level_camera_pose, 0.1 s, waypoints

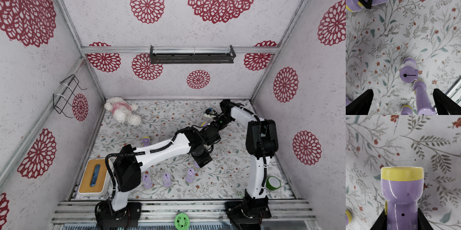R 238 826 560, -42 91 5, 75 31 59, 36. L 124 723 354, 20 95 26, 53 12 -84, 93. Camera 888, 0 77 64, 100 0 0
R560706390458591505575531559036 L531681338520595526553512416093

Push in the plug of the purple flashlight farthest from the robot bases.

R553694384453588506580539546000 L530674340523587543557523421094
